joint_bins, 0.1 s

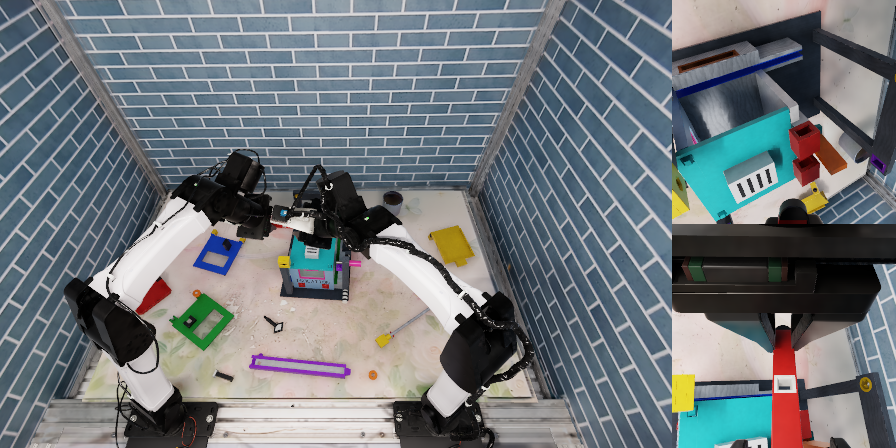R joints 37 93 90 -34 -16 -50, 354 9 285, 45 67 -59, 86 -14 50, 39. L joints -30 104 110 -66 3 -107, 382 82 254, 42 -29 -86, 87 -15 47, 14. Camera -120 -86 875, 63 1 -78, 0 -100 -2

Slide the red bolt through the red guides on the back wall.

128 128 128 128 128 128 106 128 128 128 128 128 128 0
